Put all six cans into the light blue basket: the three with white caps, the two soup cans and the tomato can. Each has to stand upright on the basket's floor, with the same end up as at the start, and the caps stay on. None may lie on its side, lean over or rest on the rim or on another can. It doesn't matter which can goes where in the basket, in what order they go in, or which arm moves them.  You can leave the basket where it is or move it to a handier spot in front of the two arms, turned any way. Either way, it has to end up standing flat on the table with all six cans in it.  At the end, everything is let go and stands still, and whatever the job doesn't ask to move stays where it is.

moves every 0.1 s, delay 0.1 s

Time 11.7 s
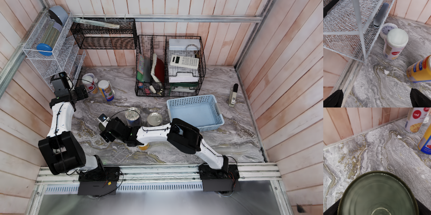C558 R426717354430550551558498581075 L386690391473566570593500536087

R492423504505501516490
R491424503505501518490
R491423504506501519490
R491423505506501519490
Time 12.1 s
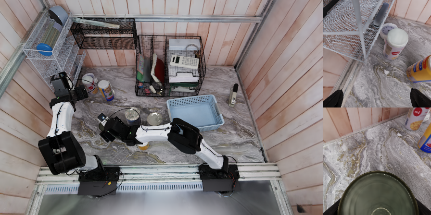C558 R427717354432552551558497581075 L386690391473566570593500536087

R491423505506501519490
R491425504506501519490
R495416503505501516490
R504416506504504513490
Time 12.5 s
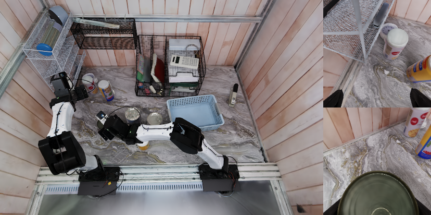C558 R426708354429548552558499581075 L386690391473566570593500536087

R511423508503507509490
R523441510502512505490
R531460511500516501490
R538478513498518498490
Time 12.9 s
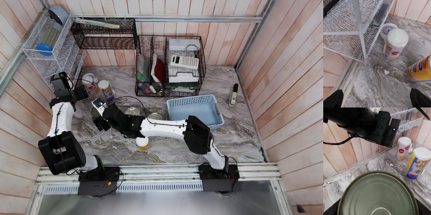C558 R427683356426536556561502579075 L386690391473566570593500536087

R541487513497519498490
R532493510497515499490
R536496511497515499490
R540502513497516499490
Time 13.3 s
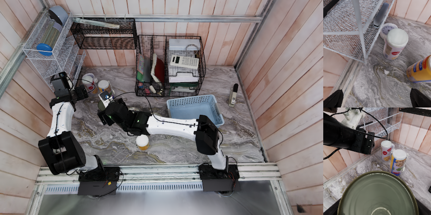C558 R438672359436536568574503568075 L386690391473566570593500536087

R535510511497514497490
R538513512497515497490
R542513515498517497490
R538516514498515497490
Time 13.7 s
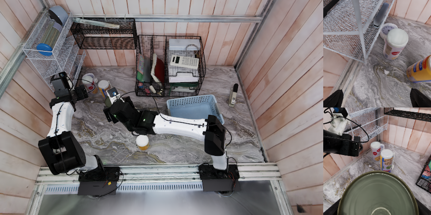C558 R447669361443536574580504559075 L386690391473566570593500536087

R542514516498517497490
R544514516498517498490
R538515513498515498490
R542517514498516497490
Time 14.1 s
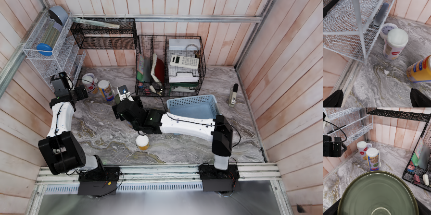C558 R457668364452537579586505550075 L386690391473566570593500536087

R544518515498517497490
R539521513498515496490
R543522514498517495490
R545522514498518496490
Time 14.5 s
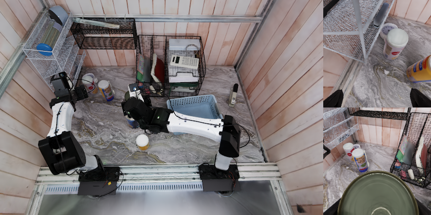C558 R468668367461538584592506540075 L386690391473566570593500536087

R539523512498515495490
R544523513499516495490
R547523514499518495490
R541523511499516495490
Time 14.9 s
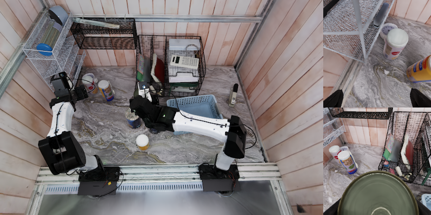C558 R480668370472538588596507527075 L386690391473566570593500536087

R544523512499517495490
R547524513498518495490
R541525511498515494490
R545526512498517493490
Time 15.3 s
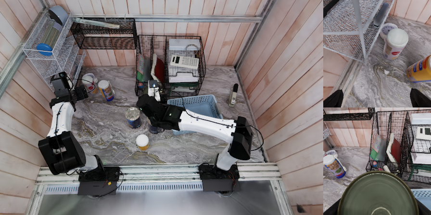C558 R490669373483539591598508515075 L386690391473566570593500536087

R547527511499518493490
R541528509498516493490
R546528510498517493490
R549527511498518493490
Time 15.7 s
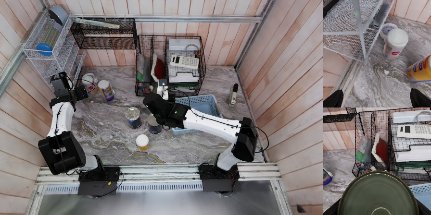C558 R501671376493540592600509504075 L386690391473566570593500536087

R543526509499516493490
R547526509499517492490
R548526509499518492490
R543526508498516492490
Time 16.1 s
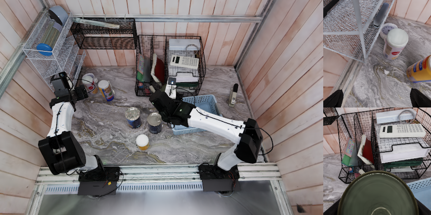C558 R511673380503540592599511492075 L386690391473566570593500536087

R547526509498517492490
R549526509498518492490
R543526506498516491490
R546525506497517491490
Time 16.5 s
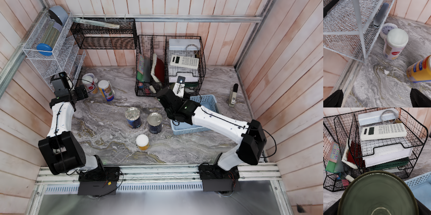C558 R522675383514541590597512479075 L386690391473566570593500536087

R549526506497518491490
R544525505497516491490
R548526504496516490490
R550527504495517490490
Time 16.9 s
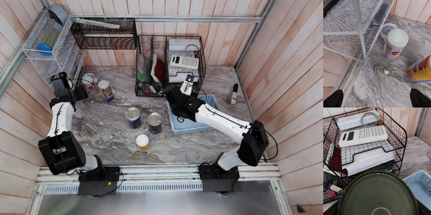C558 R533676387525541588594512467075 L386690391473566570593500536087

R543526502495515490490
R547527502493515490490
R548527501491515490490
R542527499491513490490
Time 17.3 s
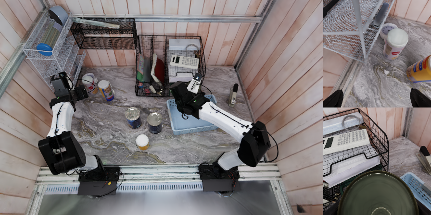C558 R544678389536542584589511456075 L386690391473566570593500536087

R545527500490515490490
R545528500490514491490
R538527499490512492490
R538526500490512492490
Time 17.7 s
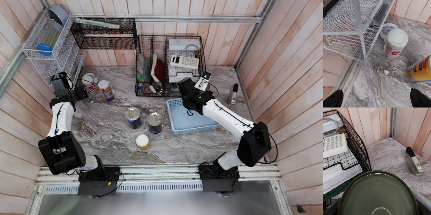C558 R556679392546544577583509445075 L386690391473566570593500536087

R533527499490511492490
R531527500490510493490
R529527500490509493490
R520527499490507493490
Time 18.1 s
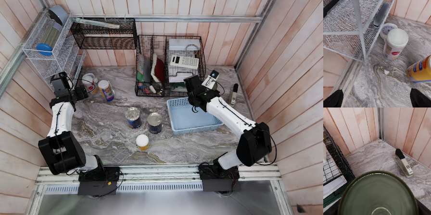C558 R566679393554544572577508437075 L386690391473566570593500536087

R511526498490504493490
R506526497491503493490
R505526497490503493490
R506526497491503492490
R506526497491503493490
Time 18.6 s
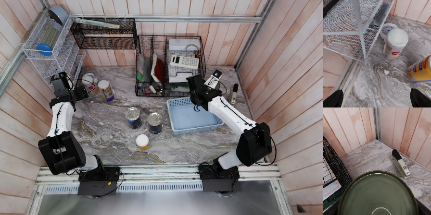C558 R568680393555545570576508435075 L386690391473566570593500536087

R506523497492503493490
R506516495494502494490
R507509495496502495490
R506503496499502497490
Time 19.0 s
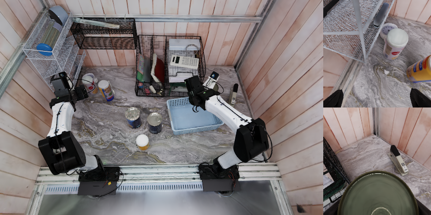C558 R568686393557548567576500435075 L386690391473566570593500536087

R505499498500502498490
R503503500
R501507501501501500490
R499510502
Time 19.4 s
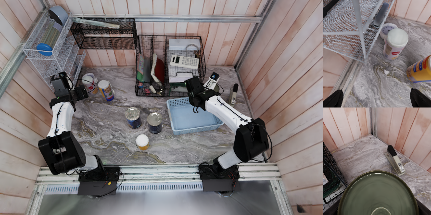C558 R569687392559547565575498434075 L386690391473566570593500536087

R498508503503500501490
R498506504503500501490
R498504504503500501490
R498504504
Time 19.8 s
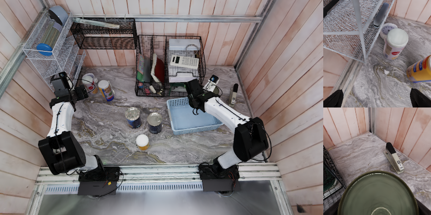C558 R570690391560547564575496433075 L386690391473566570593500536087

R498504503
R498503503
R497501503
R497499504
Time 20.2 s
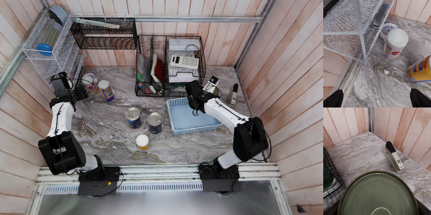C558 R570692391560547564574496433075 L386690391473566570593500536087

R497499504
R497499504
R497499504
R498499503
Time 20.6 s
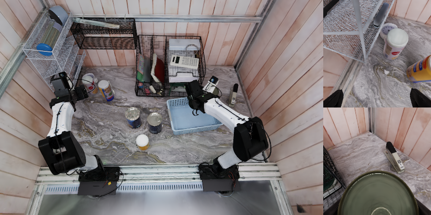C558 R570692392560547565574497433075 L386690391473566570593500536087

R498499502
hold
hold
hold
